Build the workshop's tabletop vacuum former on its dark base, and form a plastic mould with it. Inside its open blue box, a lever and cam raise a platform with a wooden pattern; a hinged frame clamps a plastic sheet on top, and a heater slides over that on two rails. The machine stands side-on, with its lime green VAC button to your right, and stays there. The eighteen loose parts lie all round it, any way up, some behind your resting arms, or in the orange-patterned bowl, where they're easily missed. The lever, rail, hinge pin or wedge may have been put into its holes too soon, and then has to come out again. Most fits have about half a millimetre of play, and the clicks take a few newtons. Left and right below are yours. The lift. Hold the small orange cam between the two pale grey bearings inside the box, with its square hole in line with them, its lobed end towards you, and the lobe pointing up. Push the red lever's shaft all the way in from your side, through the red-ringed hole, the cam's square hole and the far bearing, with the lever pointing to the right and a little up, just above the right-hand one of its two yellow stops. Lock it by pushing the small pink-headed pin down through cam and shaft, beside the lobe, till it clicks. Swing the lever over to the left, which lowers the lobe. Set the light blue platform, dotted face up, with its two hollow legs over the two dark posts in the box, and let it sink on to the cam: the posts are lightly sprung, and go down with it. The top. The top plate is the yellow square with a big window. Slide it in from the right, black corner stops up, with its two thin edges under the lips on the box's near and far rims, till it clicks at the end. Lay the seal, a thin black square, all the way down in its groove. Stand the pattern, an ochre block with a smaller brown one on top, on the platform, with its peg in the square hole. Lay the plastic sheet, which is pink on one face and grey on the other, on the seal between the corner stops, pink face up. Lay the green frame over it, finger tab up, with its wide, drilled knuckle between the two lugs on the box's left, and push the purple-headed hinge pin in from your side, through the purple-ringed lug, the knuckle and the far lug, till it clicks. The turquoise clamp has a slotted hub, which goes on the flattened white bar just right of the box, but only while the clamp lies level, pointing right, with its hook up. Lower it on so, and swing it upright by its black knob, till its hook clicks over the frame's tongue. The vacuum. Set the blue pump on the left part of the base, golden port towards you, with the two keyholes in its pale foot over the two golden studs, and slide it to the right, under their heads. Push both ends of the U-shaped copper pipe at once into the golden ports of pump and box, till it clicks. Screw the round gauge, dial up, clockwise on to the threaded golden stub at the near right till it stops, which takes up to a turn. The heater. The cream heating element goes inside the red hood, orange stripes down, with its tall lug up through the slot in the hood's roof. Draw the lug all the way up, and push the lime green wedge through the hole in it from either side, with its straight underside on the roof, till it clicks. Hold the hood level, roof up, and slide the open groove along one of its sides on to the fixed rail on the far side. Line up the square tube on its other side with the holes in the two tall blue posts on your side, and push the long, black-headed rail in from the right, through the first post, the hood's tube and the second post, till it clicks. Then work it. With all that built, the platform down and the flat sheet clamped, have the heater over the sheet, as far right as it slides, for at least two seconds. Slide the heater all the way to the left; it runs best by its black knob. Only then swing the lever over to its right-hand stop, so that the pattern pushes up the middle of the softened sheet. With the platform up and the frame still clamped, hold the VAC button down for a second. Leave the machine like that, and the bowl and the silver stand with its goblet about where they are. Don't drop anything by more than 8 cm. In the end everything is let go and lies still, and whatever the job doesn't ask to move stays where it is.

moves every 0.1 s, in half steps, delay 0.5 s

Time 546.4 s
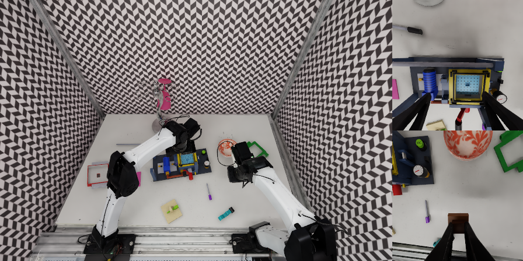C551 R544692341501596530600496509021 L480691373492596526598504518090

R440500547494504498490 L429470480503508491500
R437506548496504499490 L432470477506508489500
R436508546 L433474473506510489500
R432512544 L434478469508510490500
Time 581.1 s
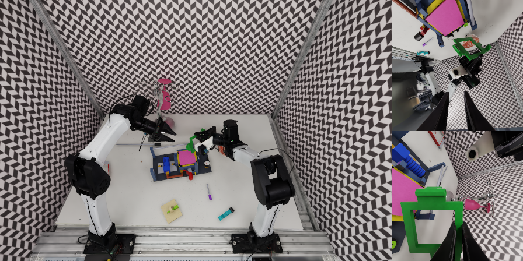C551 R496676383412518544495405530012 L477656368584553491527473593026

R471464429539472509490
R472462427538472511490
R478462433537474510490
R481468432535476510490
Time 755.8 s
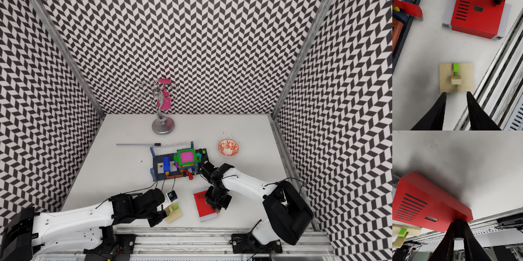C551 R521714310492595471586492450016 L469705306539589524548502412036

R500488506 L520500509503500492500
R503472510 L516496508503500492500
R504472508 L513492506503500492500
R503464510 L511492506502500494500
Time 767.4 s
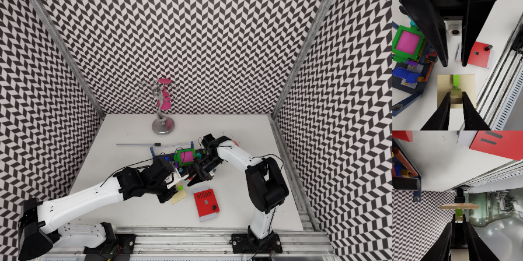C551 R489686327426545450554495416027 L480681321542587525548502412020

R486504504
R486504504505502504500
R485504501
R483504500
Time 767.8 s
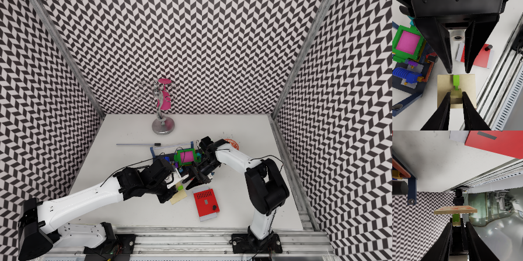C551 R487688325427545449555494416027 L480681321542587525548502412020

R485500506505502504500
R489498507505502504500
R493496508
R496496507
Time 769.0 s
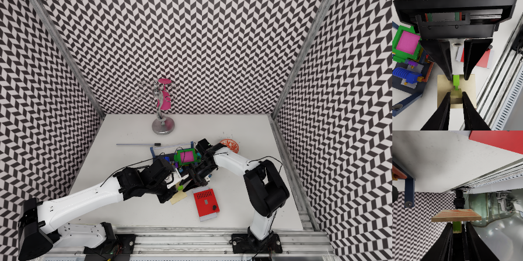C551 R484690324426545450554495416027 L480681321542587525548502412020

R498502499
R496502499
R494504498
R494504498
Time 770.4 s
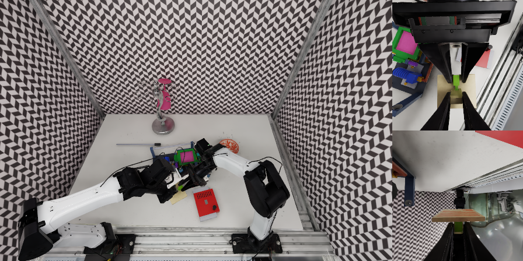C551 R483689324426545451554497416022 L480681321542587525548502412020

R499502502
R499502502
R501502503
R499502502
R499502502500500500494
R499502502500500500494
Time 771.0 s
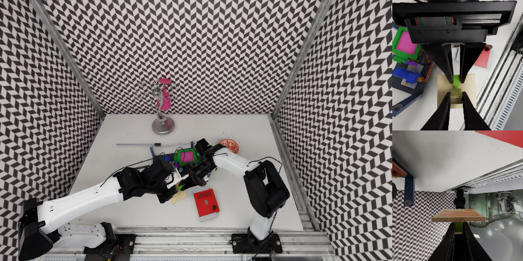C551 R483689324426545450554497416016 L480681321542587525548502412020

hold
hold
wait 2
R500502500500500500494
R500502500500500500494
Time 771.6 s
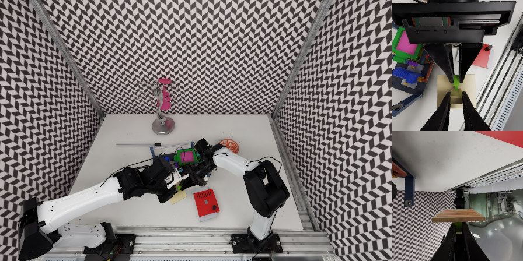C551 R483689324426545450554496416012 L480681321542587525548502412020

R500502500500500500495
hold
hold
hold
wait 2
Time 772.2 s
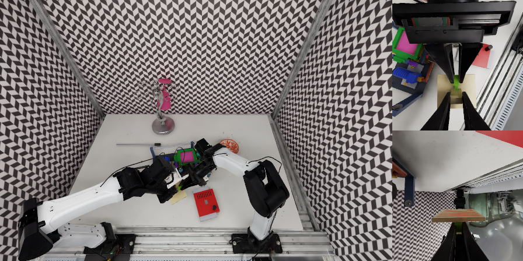C551 R482689324426545450554496416011 L480681321542587525548502412020

hold
R505502504
R510502508
R512502508
R516502510
R518502510
R520504511
R527504513502504494490 L497502497
R534506518502504494490 L495504496
R529506514500504494490 L495504496
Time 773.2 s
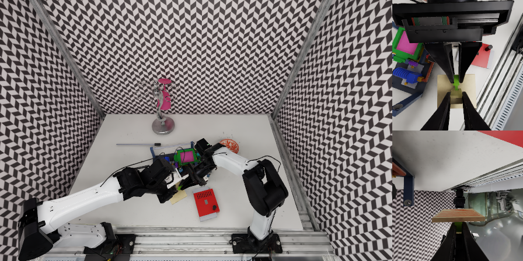C551 R483689324426544449555497417011 L480681321542587525548502412020

R525506513502500494490 L496504494
R523504512502500494490 L498502495
R525502513502500494490 L498502495
R520500509
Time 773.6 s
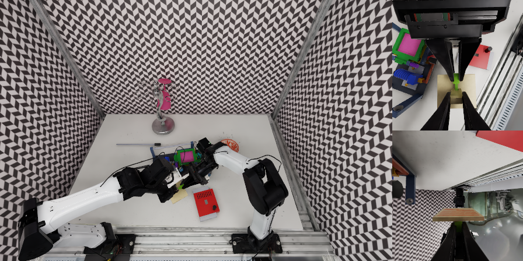C551 R485689325425543450555497416011 L481680321543586526548502412020

R517498506
R518496504
R520496505
R521496505
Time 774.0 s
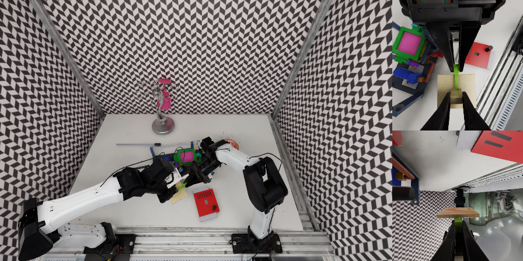C551 R488690327425544450554496416011 L480681321542587526548503413020

R515496501
R510494497
R506494496
R505494498
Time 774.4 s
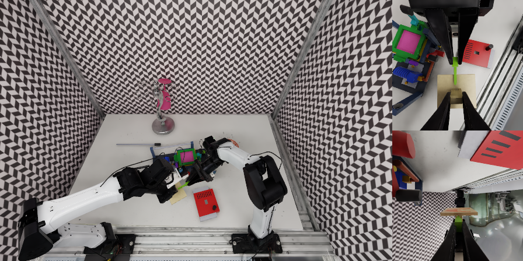C551 R490690329425545451554497416011 L480681321542587525548503413020

R505494498
R505494498
R505496498
R503496499
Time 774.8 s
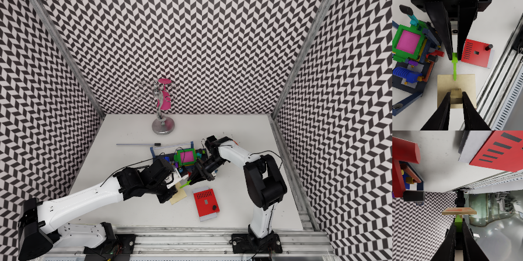C551 R492690330425545451554497416011 L480681321542587525548502412020

hold
hold
hold
hold
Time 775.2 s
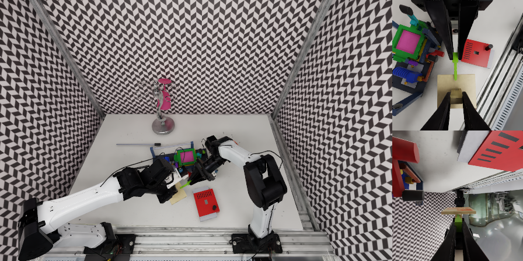C551 R492690329426545450554496416011 L480681321542587525548502412020

R514496509 L498520489
R528492516 L492540474
R541492533502510501490 L482566460
R548496540502516501490 L474584451
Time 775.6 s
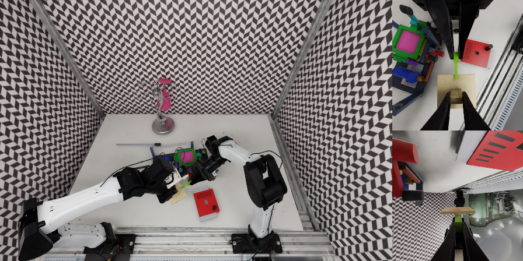C551 R492690329426545450554496416011 L480681321542587525548502413020

R544500538500518500490 L476582458
R548496544503522499490 L477576467
R553494550504526499490 L477574473
R551490549504526499490 L476568477506496502490
R550488545506526500490 L483560488506496502490
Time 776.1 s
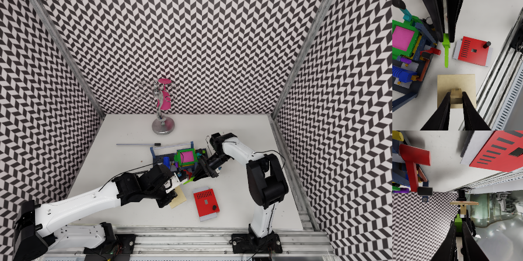C551 R497688334424545454550498414011 L479686316544587524548501412020

R542484538508524501490 L492550499506496500490
R537482534510522501490 L494544504504496499490
R530486525508518503490 L494542504
R523492519506514502490 L492536504
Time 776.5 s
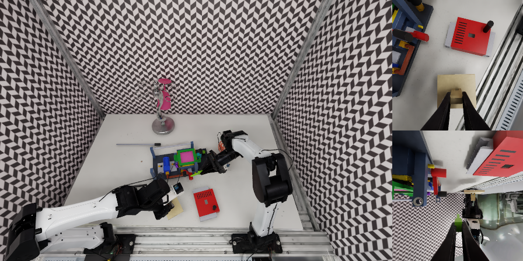C551 R506688342418546465538498408011 L475697309543587523547500412020

R519496513504512501490 L488534504502498507490
R516494510504510501490 L486530504502498507490
R514494509504508501490 L485530501501498509490
R514492509504508501490 L483532500501498509490
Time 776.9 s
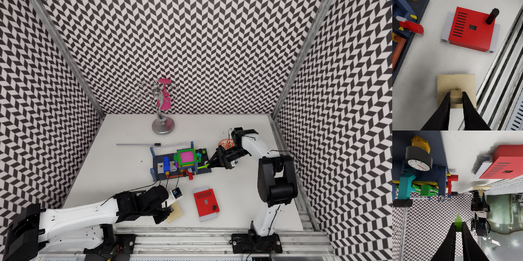C551 R513686350415547477526501403011 L475703308545586524548500412020

R513492506504508501490 L481532500501498511490
R507492504504506501490 L481536500501498511490
R502492501 L481540500501498511490
R499494497 L479538499501498511490
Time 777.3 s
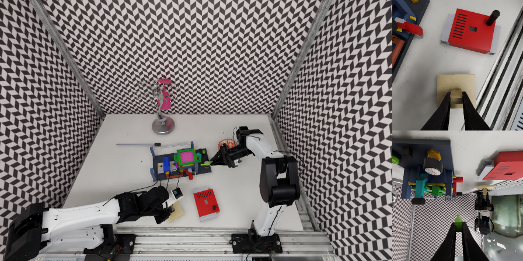C551 R517686353413547483520502402011 L476704308546585525548500412020

R499494497 L479534499501498509490
R499494497 L481528500501498509514
R499494497 L481526500501498509513
R499496497 L481526500501498509510
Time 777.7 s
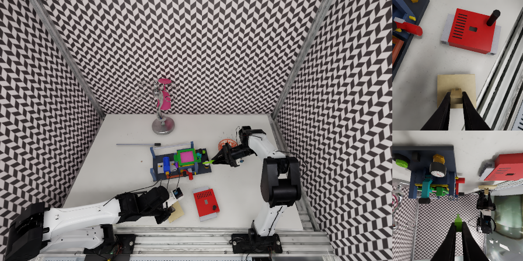C551 R519686354413547486517502402011 L476704309546585525548500412020

L481526500501498509500
L482524498501498509500
L487516500500500506500
L494508500
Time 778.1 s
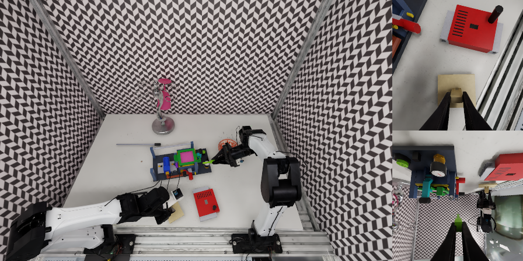C551 R519685354413547486517502401011 L476706308546585525548500412027

hold
hold
hold
L492482493
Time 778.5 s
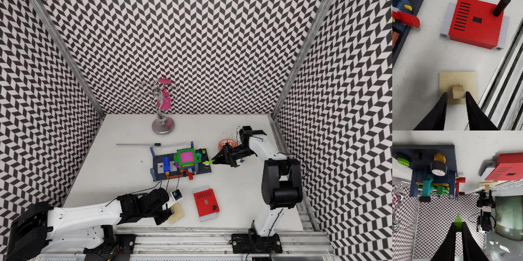C551 R519685354413547487516504401011 L474708308544586525548501412032

L484464486
L504434489494494504500
L529410495489484507500
L561412502485478507500
L565436501482472511500
L557462500480470516500
L533478496484476516500
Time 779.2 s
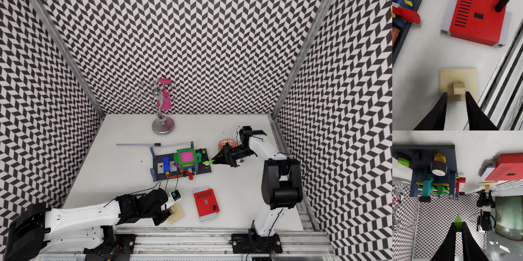C551 R519685354413547487516504401011 L472707308542587525549502413032

L541478497487474513500
L549478493487472513500
L570476494487470513500
L552480497490474509500
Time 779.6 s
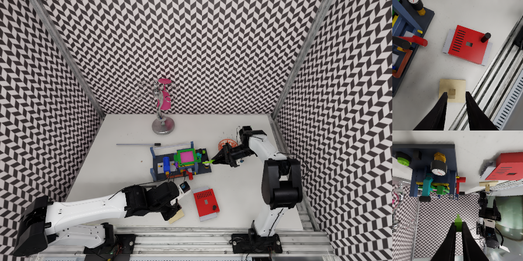C551 R519685354413547487516504401011 L484694309539589524555498417032

L547486493490472511500
L548494489491470514500
L568496487491468514500
L547500486494474513500
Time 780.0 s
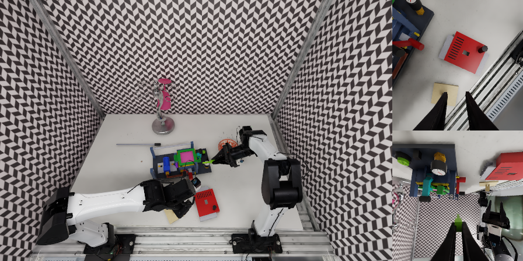C551 R519685354413547487516504401011 L494691310531592522564497424032

L535504484494474513500
L526506486495476513500
L532508486495476513500
L529512484498480512500
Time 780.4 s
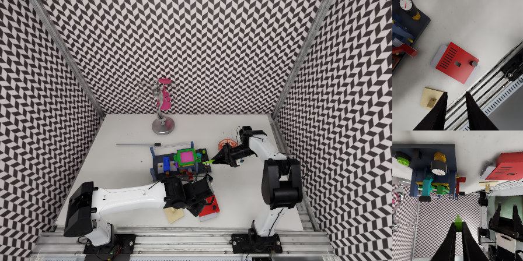C551 R519685354413547487516504401011 L506690310525594522573496432032

L515508486498482512500
L503510492499486510500
L494510498499490508500
L491514501499492508500
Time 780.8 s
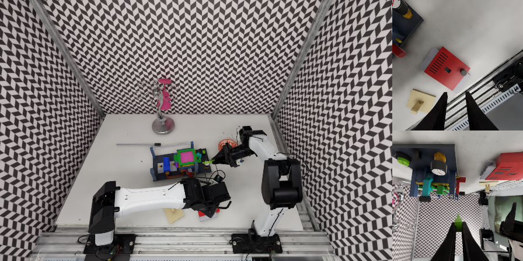C551 R519685354413547487516504401011 L516691308520596521580497440032

L493516502502494507500
L494520504502494507500
L494520504502494507500
L494520504500494506500
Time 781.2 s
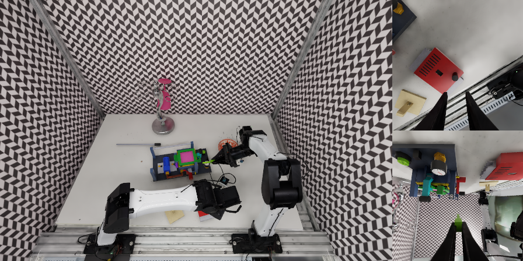C551 R519685354413547487516504401011 L521694307517596521584497446032

L492516504500496506500
L492512504500496506500
L491510501500496506500
L491510501500496506500
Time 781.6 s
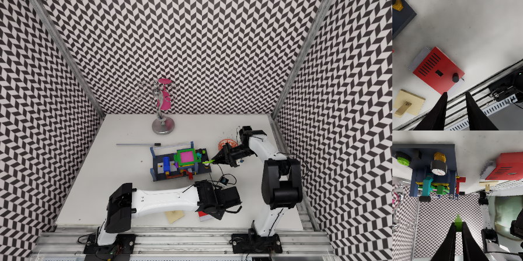C551 R519685354413547487516504401012 L521696307515596522585498447032

L491510501500496506500
L491508501500498506500
L491506501500498506500
L493502502
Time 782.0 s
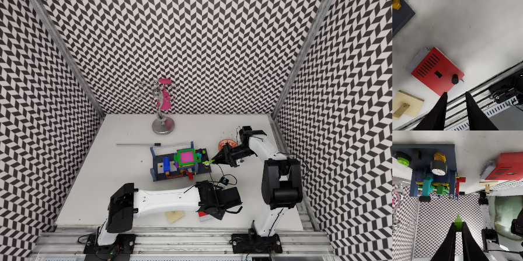C551 R519685354413547487516504401012 L522697307515596522585498448032

L496498501
L497496501
L500494500
L502494501
L502496501
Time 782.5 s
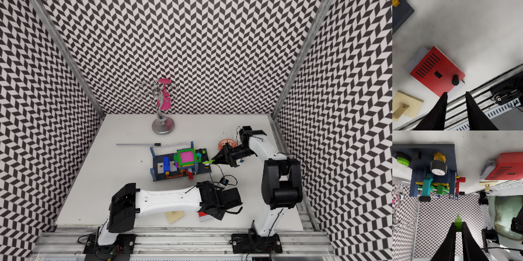C551 R519685354413547487516503401012 L521698308514597522586500448032

hold
hold
hold
L500504500
